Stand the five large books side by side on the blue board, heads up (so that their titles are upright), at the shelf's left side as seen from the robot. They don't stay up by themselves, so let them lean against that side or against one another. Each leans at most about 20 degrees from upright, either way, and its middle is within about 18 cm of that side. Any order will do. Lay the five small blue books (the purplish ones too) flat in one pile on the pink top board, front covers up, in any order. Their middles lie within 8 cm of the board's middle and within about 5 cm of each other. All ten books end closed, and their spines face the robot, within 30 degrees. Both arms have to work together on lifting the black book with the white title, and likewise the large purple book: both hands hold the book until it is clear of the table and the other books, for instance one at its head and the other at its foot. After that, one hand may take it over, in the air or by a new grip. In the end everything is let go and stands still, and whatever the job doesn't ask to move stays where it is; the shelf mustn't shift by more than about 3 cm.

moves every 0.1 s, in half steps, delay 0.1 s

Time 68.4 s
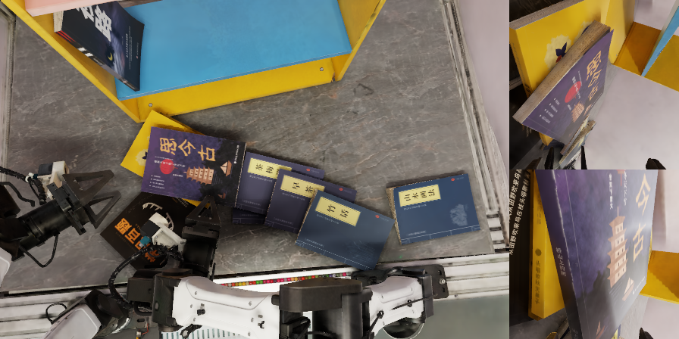C580 R477675261511547588516412545051 L432660270572539557513411544066

R524530497506500476500 L508492500501502485500
R522524498506498476500 L506492501500502488500
R522524498506498478500 L506492499500502490500
R522524496506498478500 L504492499500502490500
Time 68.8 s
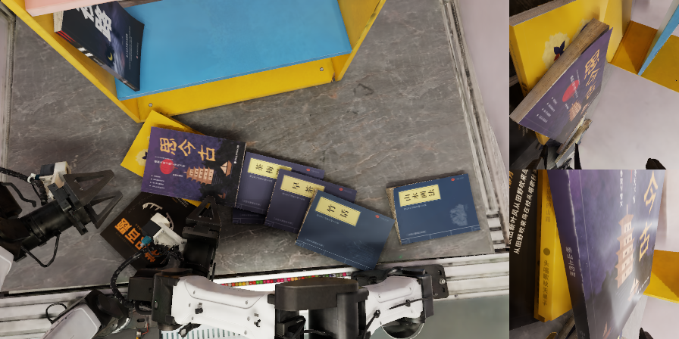C580 R477676261512546588515412545051 L433660270573536558510411544066

R522524498506498478500 L504494499500500490500
R522520498506498478500 L502494500
R516512497505498485500 L500494502
R510502498504498491500
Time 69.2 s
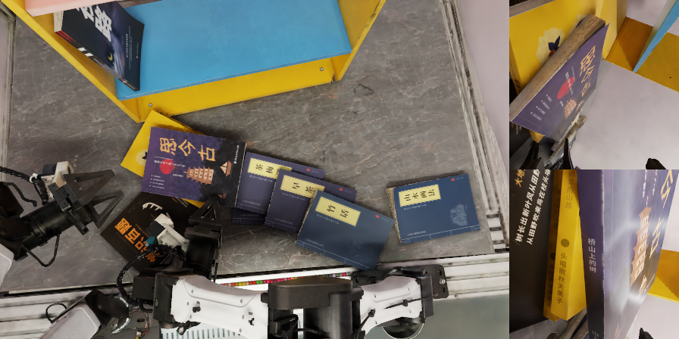C580 R480679261516545588508410544051 L433659270575533557507410543066

R506496499
R504498501
R504500501
R504502501
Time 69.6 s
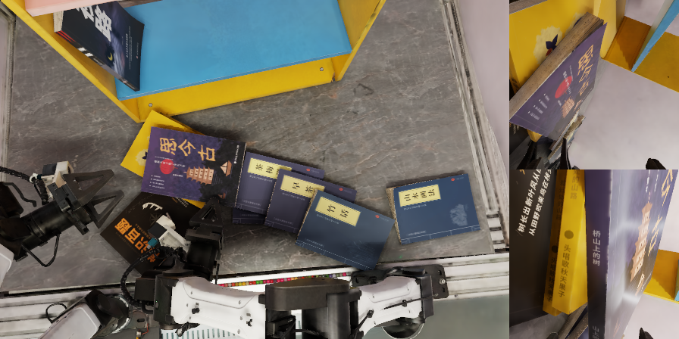C580 R480679261515543589506410542051 L433659270575533558506410543066

hold
hold
hold
hold
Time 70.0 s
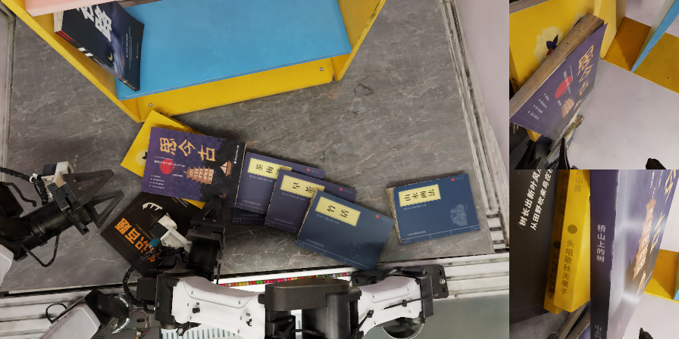C580 R481679261516543589505410542051 L433659270575533558506410544066

hold
R505502505
R512506510
R515504538
R510492563
R497480560500500508500
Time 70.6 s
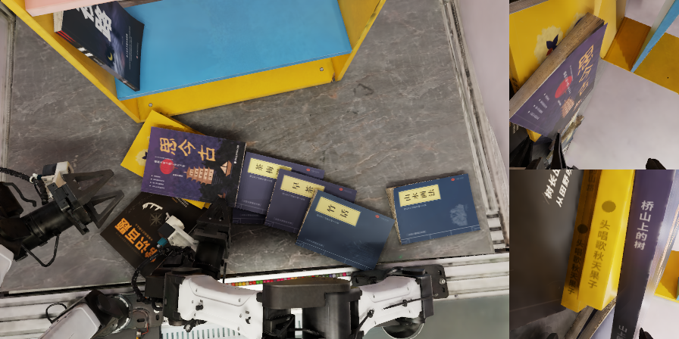C580 R484683262517542589501410543051 L433659270575533558506410544066

R486472542502500512500
R480458514502496510489
R481444496500496508489
R484438493497496507478
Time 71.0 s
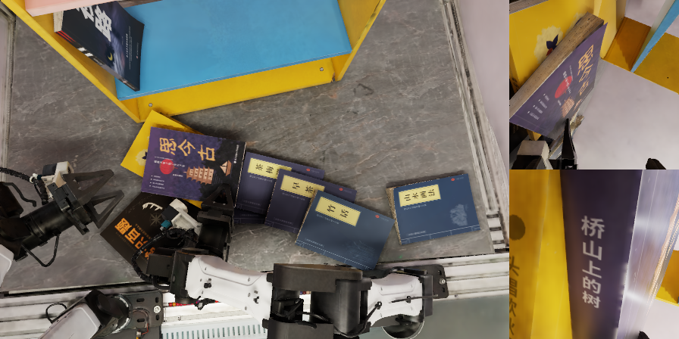C580 R485681269518543589504410543041 L433659270575533558506410544066

R486438492495498507484
R485444495495498507478
R485448497493498507485
R488446500489498506478 L513514506
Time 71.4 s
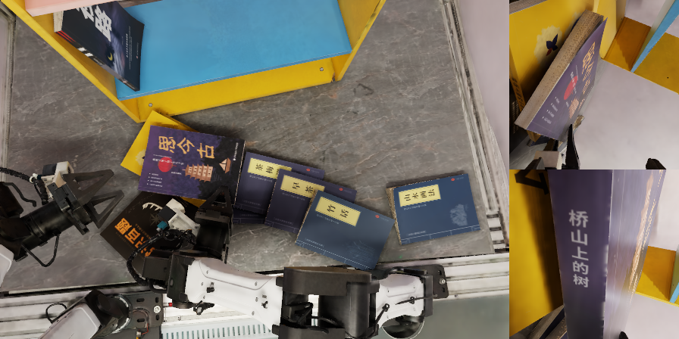C580 R485675269517542589505409541021 L433659270575533558506410544066

R492458500484498503483 L525528513
R493480497480498500488 L539534525
R494500491479498498489 L539528535
R494504491481498498489 L527518546503496506500
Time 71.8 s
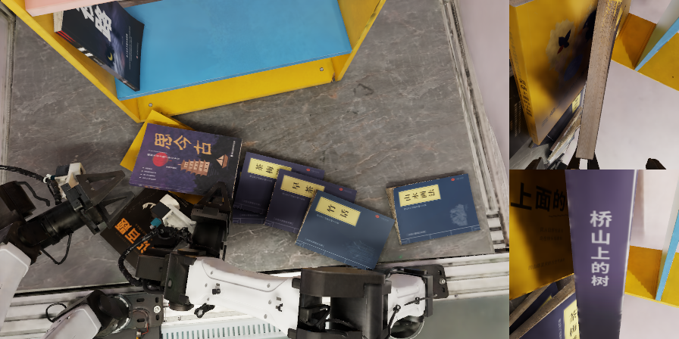C580 R484668270516540590507408539013 L440664271577533555505411545066

R494504491482498500489 L510506541505494505500
R494504491482498500490 L505506538505492505500
R494504491482498500490 L508508531503494504500
R494504491482500501490 L513514526
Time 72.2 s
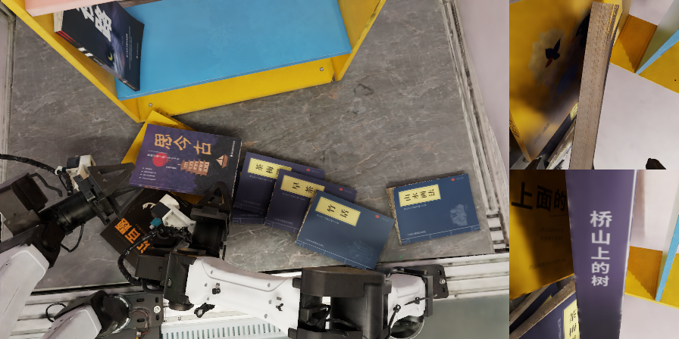C580 R484668270516541590506409540013 L442665275576532557505410544066

R496506491484500501490 L511516524
R496510489488500500490 L510514522
R498512490492498500490 L510514520
R498512492 L507512515501496504493
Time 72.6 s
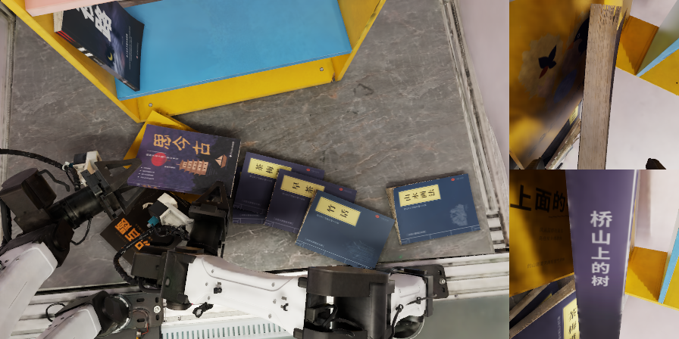C580 R483667270516545588507410544013 L444666277576532557505410544066

R498512492 L500510512501496504493
R499512494 L499510506501496504476
R499512494 L499512504501498504479
R499512494 L501514504501498504468
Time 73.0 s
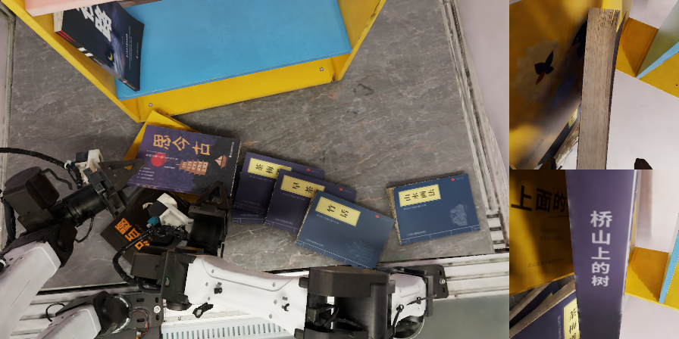C580 R483666270516545588507411545012 L444666278575532558505410544045

R499512494 L501514504501498504479
R499512494 L500514502501498504471
R499512494 L500512502501500504481
R501512494 L501508504500500502489
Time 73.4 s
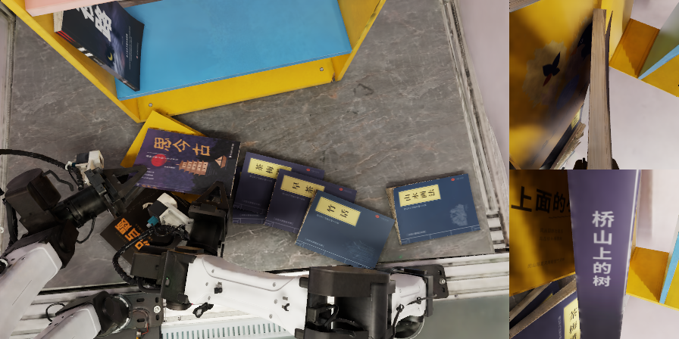C580 R483667270516545588507411545012 L444667278575533558506410543012

R501512494 L501508504496498501489
R501510494 L501508504496498501489
R501508496 L501506504
R501508496 L501506504
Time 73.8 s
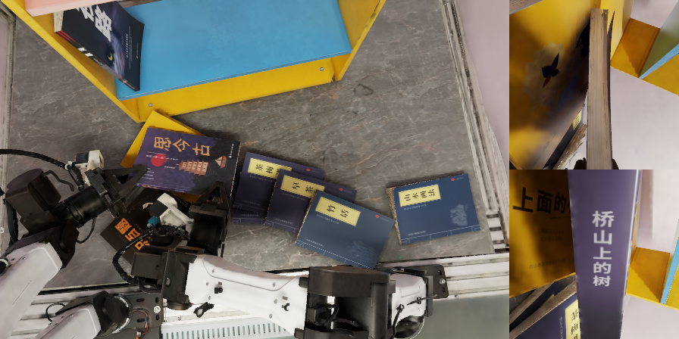C580 R483667270515545588508411545012 L444668278574533558507409542012

R501506494 L501506504
R501506496 L501504504
R501504494 L501504504
R501504494 L501502504
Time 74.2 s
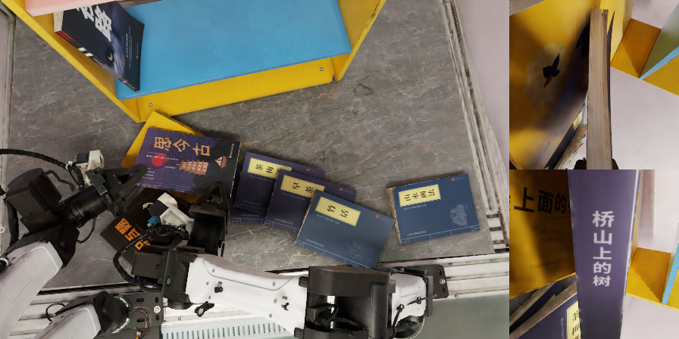C580 R483667270515546588508411545012 L444668278574533558507410542012

R501504494 L501502504
R501504494 L501502504
R501504494 L501502504
R501504494
R501504494 L499502504
R501504494
R501504494
R501496494 L501494504
R501488494 L501486504
R501472494 L501470504
R501456494 L501454504
R499440494 L499440504
R499430496 L499430504
R497424496 L498420509
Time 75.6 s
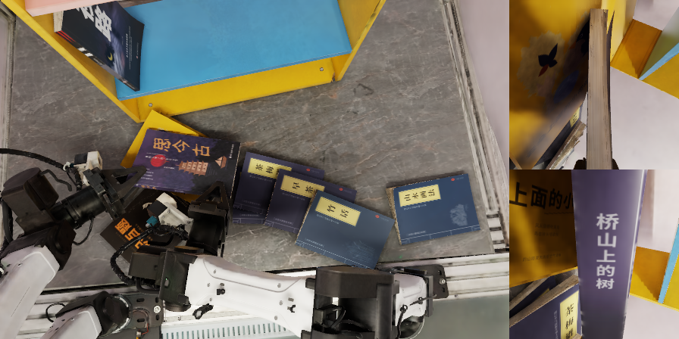C580 R484664270516548586506412548012 L445665277574536557506412547012

R496418501507500503490 L497410515513502502490
R495422505511500504490 L498412519516502501490
R495430505513500504490 L496416521519502502490
R495442505513500504490 L496428521521502502490
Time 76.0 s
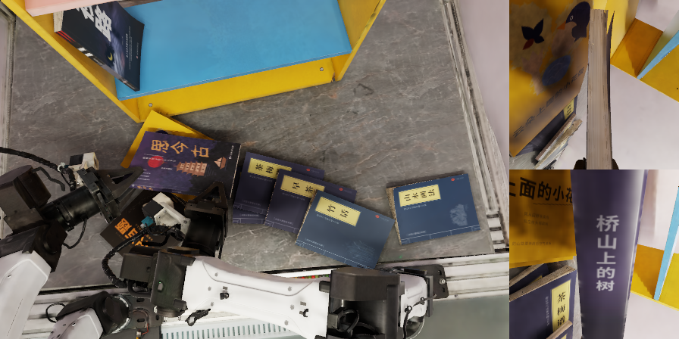C580 R484658269517552584505415552012 L445660276574538555505415552012

R493450507515500505490 L496436521521502502490
R493456507515500505490 L496442523523502504490
R493458507517500505490 L494442524523502504490
R494458509517500505490 L494442524525502503490
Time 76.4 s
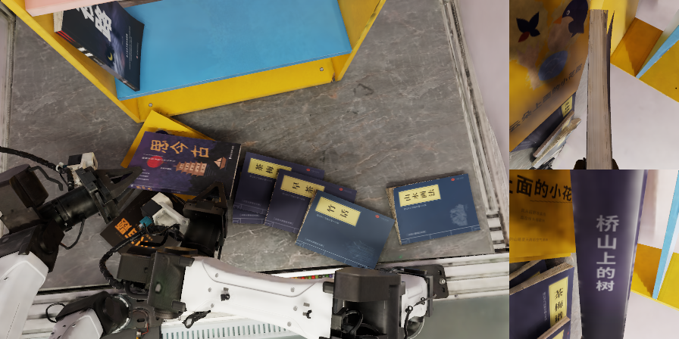C580 R484657268517553583505415553012 L445659276574539555505416553012

R494458509517500505490 L494440524525502503490
R494462509517500505490 L494446524523502504490
R493466507515500505490 L496452521523502504490
R493468507515498505490 L496454521521502504490
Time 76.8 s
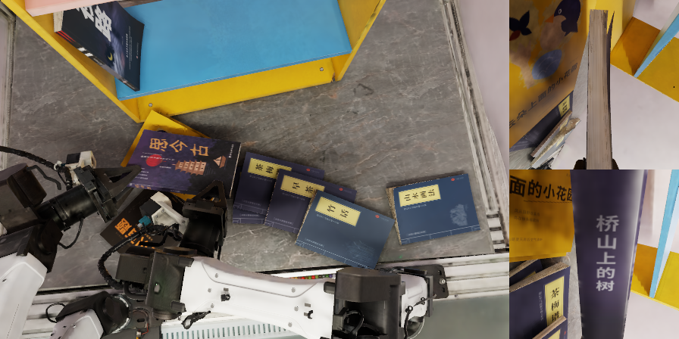C580 R484655269517552584505415552012 L445658276574538555505415552012

R493468507515498505490 L496454521521502504490
R493470505513498506490 L496458519521502502490
R494474503511498504490 L497466515516502501490
R496480501509498502490 L496472513515502501490
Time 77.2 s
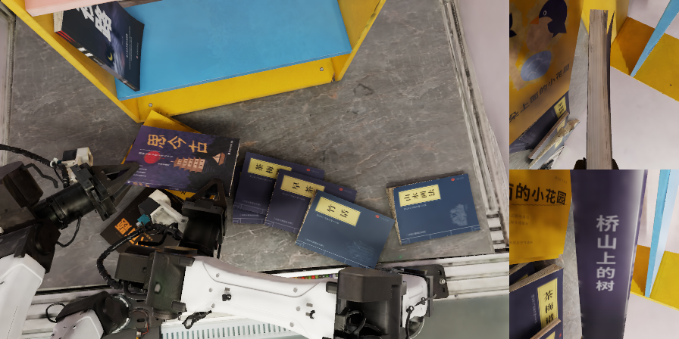C580 R484654270517550585506413549012 L445655277574537557506413550012

R494480501509498502490 L498474513515502501490
R496480501509498502490 L500474512514504499490
R496482499507498503490 L500476510512502500490
R495484497507498503490 L500478508512502500490
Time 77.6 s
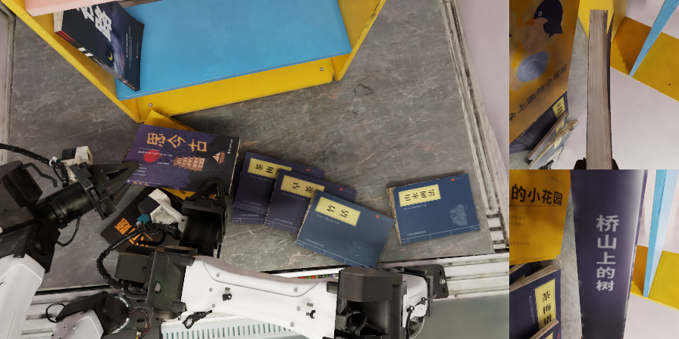C580 R484653270517549586507413548012 L445654277574537557506413549012

R495484497506498501490 L500480508512502500490
R495484497506498501490 L500480508510504500490
R495486497 L500482508510504500490
R495486497 L500482508510504500490
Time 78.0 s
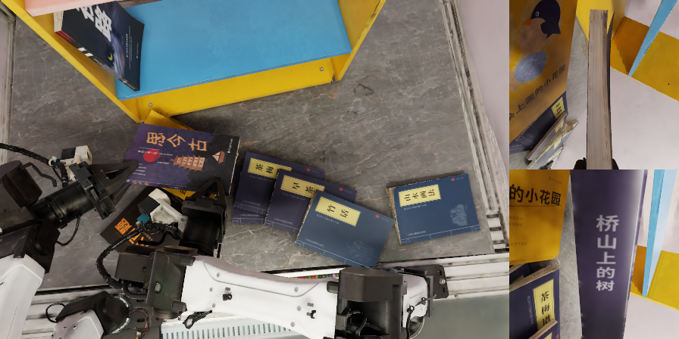C580 R484653270516548586507412548012 L445654278573536557506412548012

R495488495 L499484506510502500490
R495488495 L499484506510502500490
R495488495 L499484506510502500490
R495488495 L499484506510504500490
R495488495 L499484506510504500490
R495488495 L499484506510502500490
R495488495 L499484506510502500490
R495488495 L499484506510502500490
R495488495 L499484506510502500490
R495488495 L499484506510502500490
R495488495 L499484506510502500526
R495488495 L499482506510502500526
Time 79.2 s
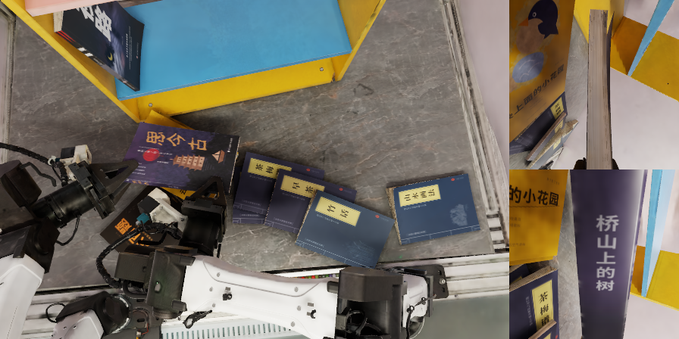C580 R484653270516549586507413548012 L445653278574536557506412548016

R495488495 L494480501508504500532
R498482500508498498490 L488490490505504503511
R498484500507498497490 L470484471503504504511
R502486502507498495490 L452482454501502504506
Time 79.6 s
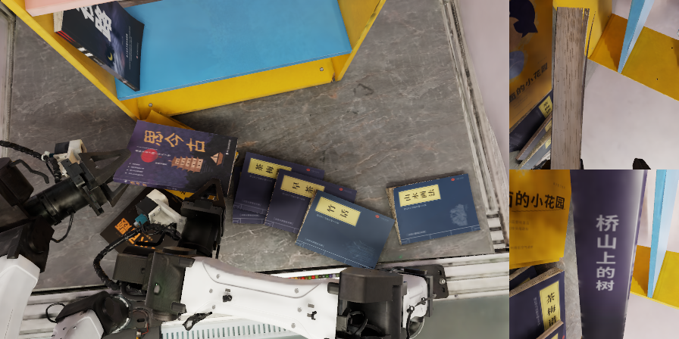C580 R482652269514550585511414549012 L443648279575531558504410543051

R509492504507498493490 L444480444
R518498511509504502490 L445494460496502521500
R529502515508506511490 L453506477492506534500
R534504518510508520490 L462516483488510543500
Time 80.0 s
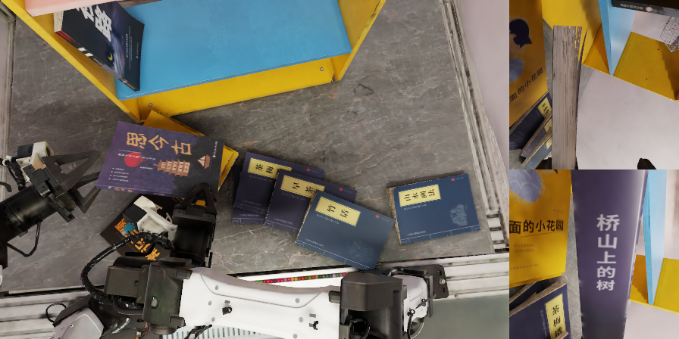C580 R479651267508548588519413546012 L433640277571534562511408538055

R526502517512508530490 L460528481487508549500
R497480525522512559490 L470556463473508548500
R472448536531516586490 L478584449459506543500
R463428540534518599490 L480590441455506543505
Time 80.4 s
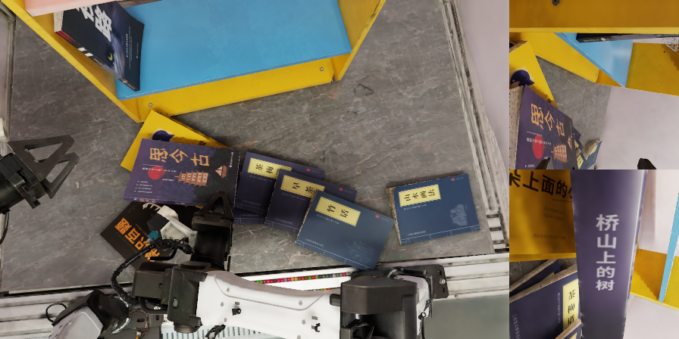C580 R485661264509551586509414550012 L425632281562543566536410525055

R459422543536520603490 L480588437456508545505
R460420546539522605490 L478586431456510545505
R461418548539526605490 L478584427456510547500
R461410550539528607490 L477584423458512547500
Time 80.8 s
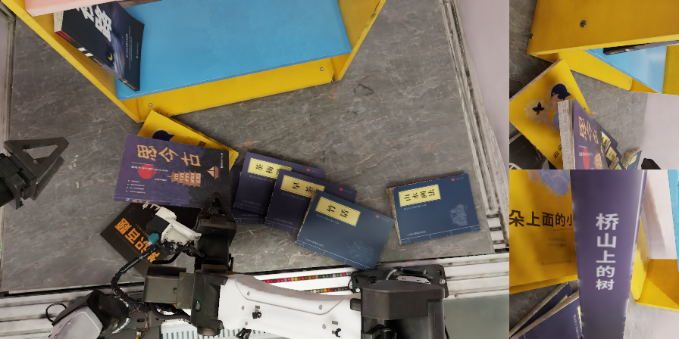C580 R482662264495548588532418547012 L419634280547560565560424526061

R461402552539530608490 L476580419458512547500
R464396554538532611490 L476576417458514547500
R464390554534532614490 L472572418461514548500
R464386558532532614490 L467572417459514549500
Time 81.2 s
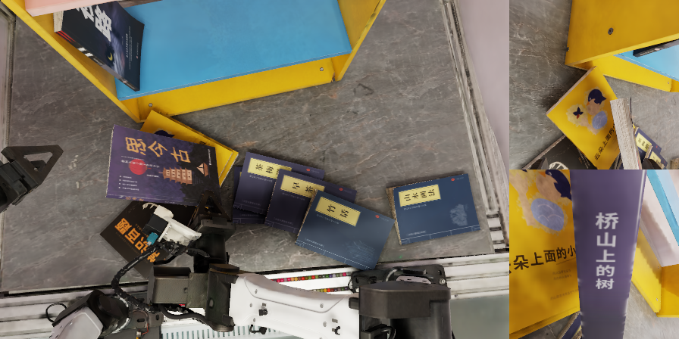C580 R477662265486541590550424542012 L414635278535569563576440524061

R469384559530534614490 L465572415459512549500
R472382565528534613490 L461570416458512547500
R475384568524536613490 L459568416458512545500
R479394569521534608490 L458566419457510541500
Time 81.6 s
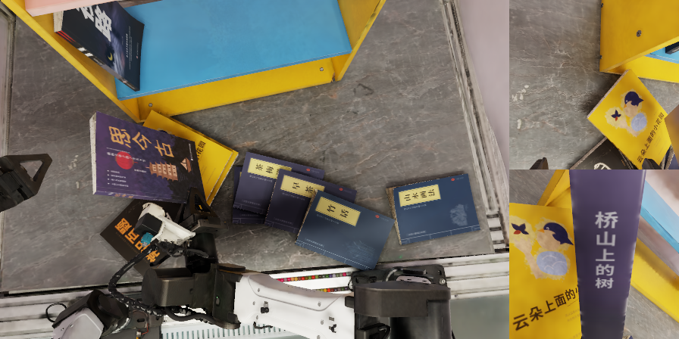C580 R470658267476531592570440538012 L407635275517576563590462521061

R485406572519534600490 L462566422456510537500
R496422564516532584490 L478566427456508525500
R502424561513530579490 L482564428457508521500
R505422558511530575490 L485562432459506518500
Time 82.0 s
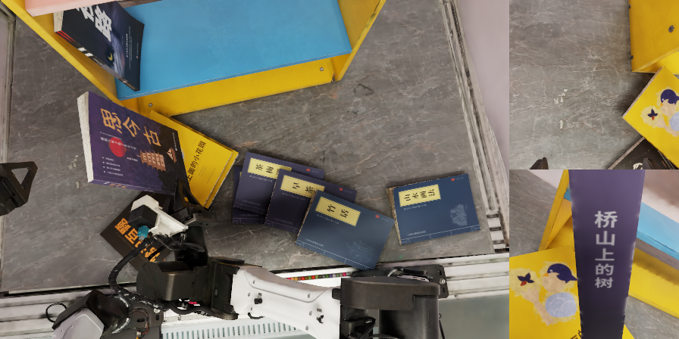C580 R464654270473521594584457534012 L400635272503579561596482519061

R505420558511528575490 L485562432458504516500
R509422557510528571490 L493562434461504512500
R507420556510528571490 L494560436461504510500
R507418556510526571490 L492560436461504508500
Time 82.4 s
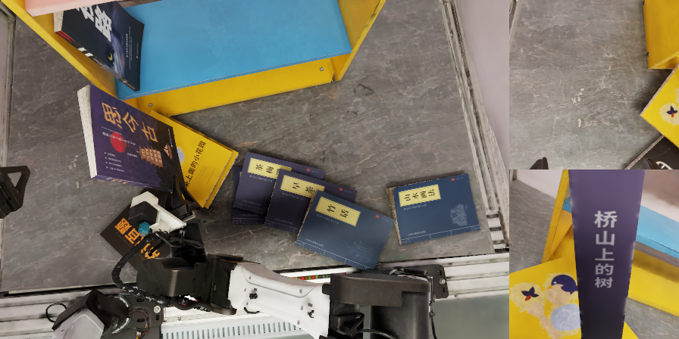C580 R462654272472518594587464532012 L397635271496580560598491518061

R505418556510526571490 L490562439461502508500
R503414558510526571490 L490562439461502510500
R507414556507526570490 L496562440460502506500
R510414551507524566490 L501562441462502501500
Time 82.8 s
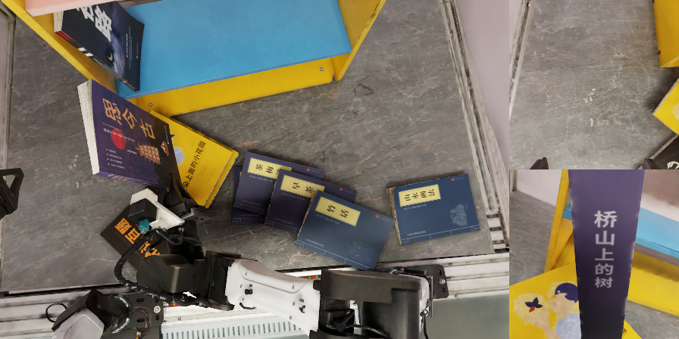C580 R461654273472515595590469531012 L395635270492580559598497518061

R515418548506524562490 L505564442463500497500
R517420548506524560490 L507564444463500497500
R517422548506524560490 L510564445462500495500
R517422548505524558490 L510564445462500495500
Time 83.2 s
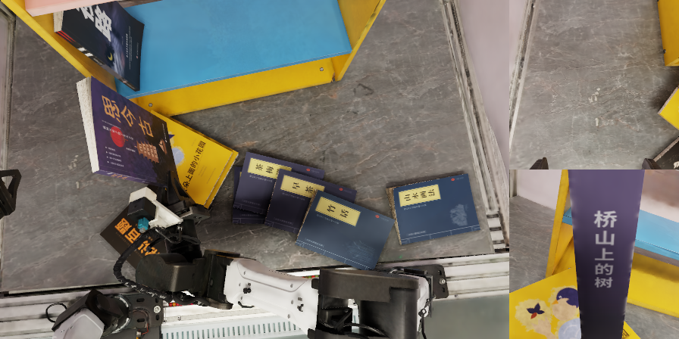C580 R460653274473514595591471530012 L394635269490581558598500517061

R516428542507522556490 L512562447464500493500
R513440524505516548490 L515558452467500490500
R503456507505508538490 L517550460473498489500
R498468500503502526490 L517532470482498489500
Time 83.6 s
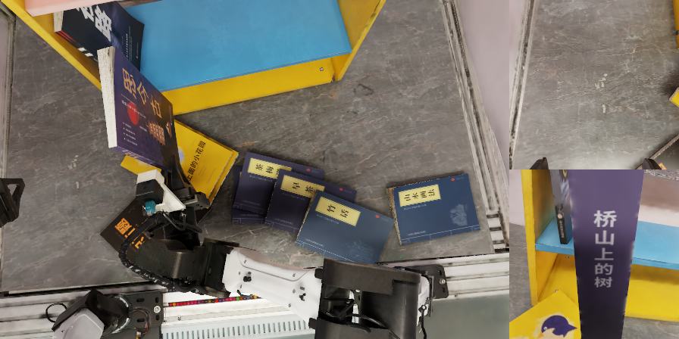C580 R463647280481508598597486520012 L394640265490586550599502517061

R493474497503498518490 L514518479488498492500
R493482495502496512490 L510508488495500495500
R493488495501496506490 L505504495
R495494497
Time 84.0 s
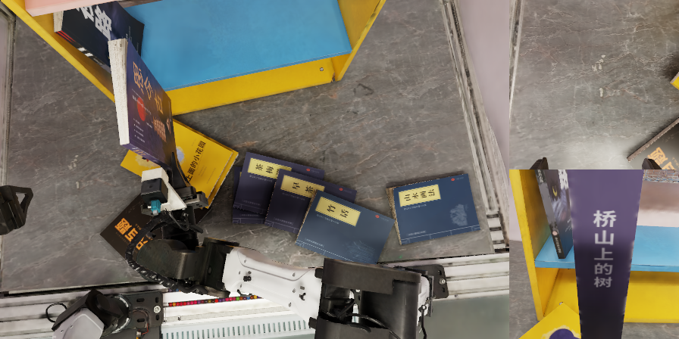C580 R463644280482505598598495519012 L395642262492589545598500517061

R495498497
R495498497 L503498504
R495498497 L503498504
R495498497 L503498504
R497498496 L501498504
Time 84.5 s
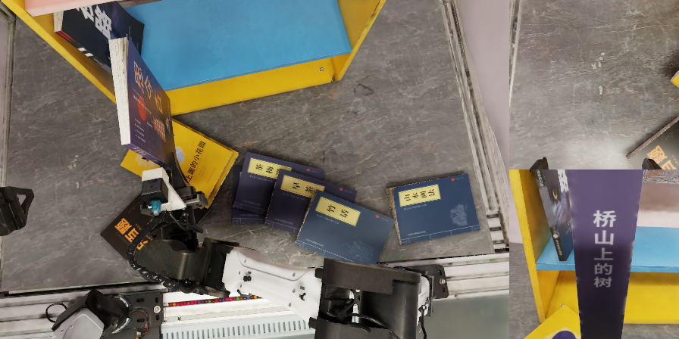C580 R463644280481505598598495519012 L395643262492589544598500518061

L501496504
L501496504
L501496504
L500496502
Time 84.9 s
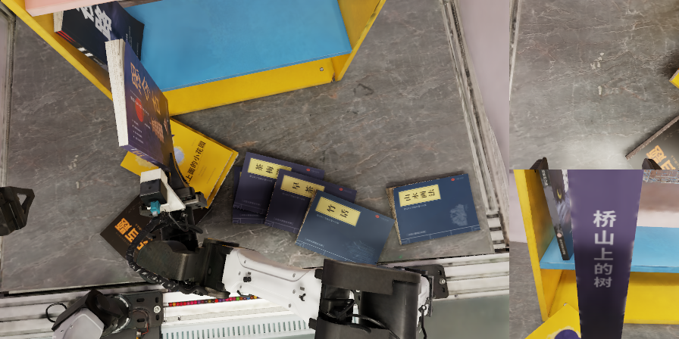C580 R462644280480505598598495520012 L395643262492589545598500517061

hold
hold
hold
hold
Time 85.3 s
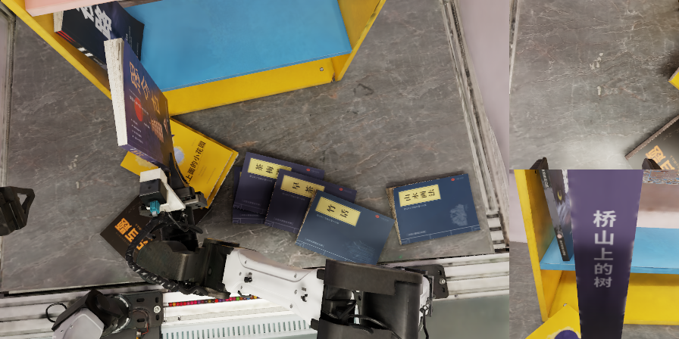C580 R463643280480505598598495520012 L396643262493589545599499517061

R500504500
R500504500
R499504506502500500490
R498502511504500501490
R496500519
R496502529
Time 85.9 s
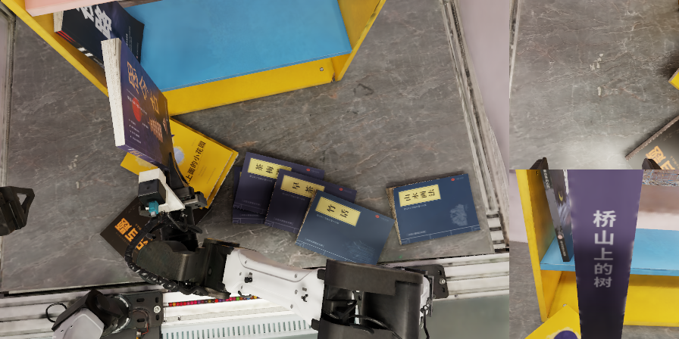C580 R462642280479504598598493521012 L395642262492589545599500517061

R491508538
R491510547
R486512556
R480518557
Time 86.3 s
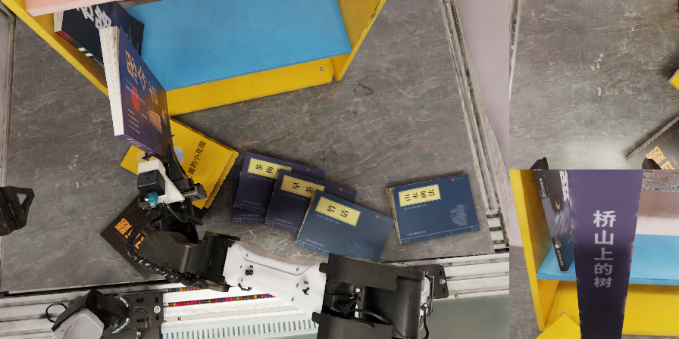C580 R462640285480503598598495520012 L395642262492589545599500517061

R476526566
R474528574
R473530581
R473530583
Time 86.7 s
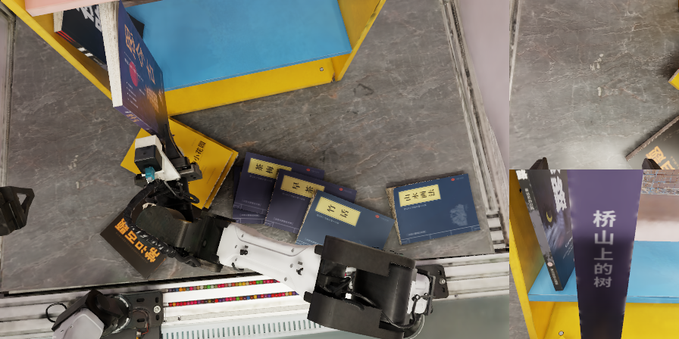C580 R460640295481503598598497519012 L395642262492589545599500517061

R473532581499498494490
R473534579499496494490
R473534579497496494490
R473536581497496494490
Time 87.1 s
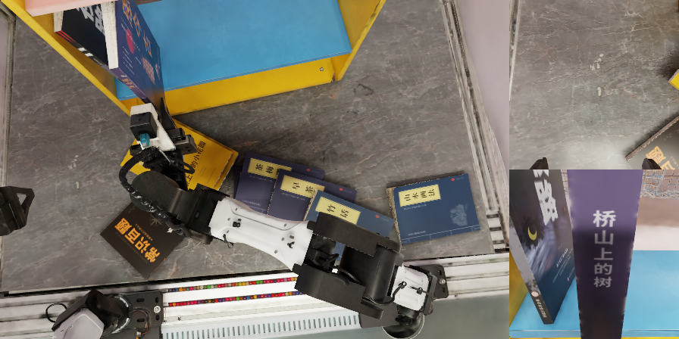C580 R458640306482502598598497519012 L395642262492589545599500517061

R473536583497496494490
R475536580499496494490
R480538557499496494490
R478542545498496490490
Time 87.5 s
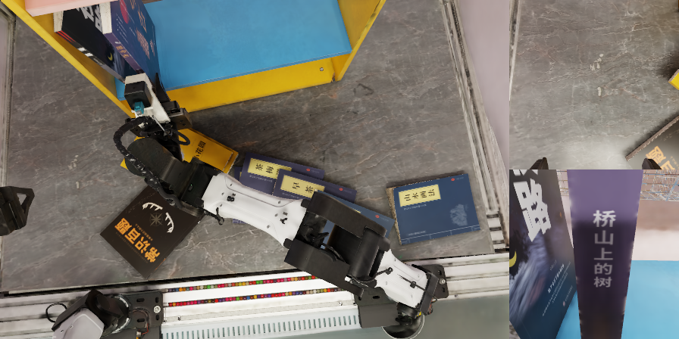C580 R455640319481503598598496519012 L395642262492589545599500517061

R475542539500498488490
R476536531500498492490
R473540519502498487490
R473542509501498485490
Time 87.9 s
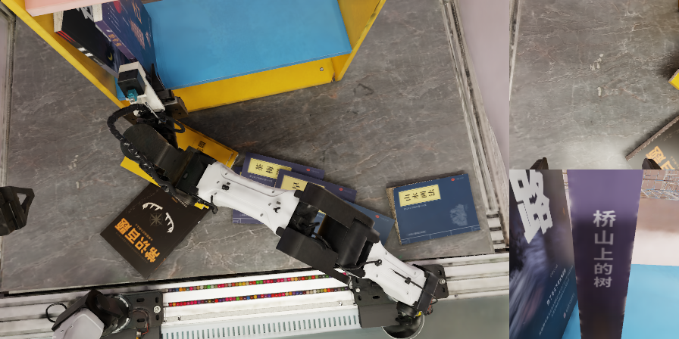C580 R453642322480504598598492520012 L395642262492589545599500517061

R471538508502500487490
R480534510502500491490
R483536505500500492490
R484538503500500492490
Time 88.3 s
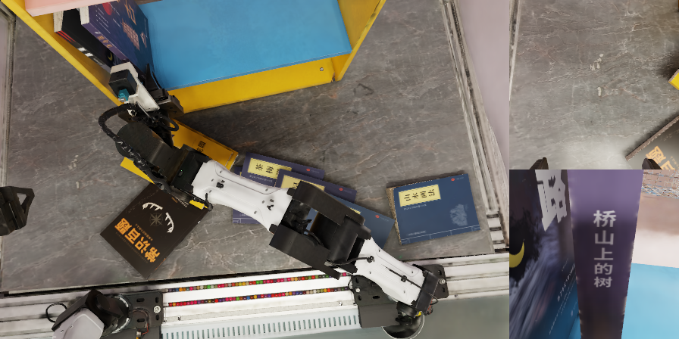C580 R450644323480504598597486520012 L395642262492589545599500517061

R480538502503500493490
R480540500503500493490
R480540500503502493490
R486534501
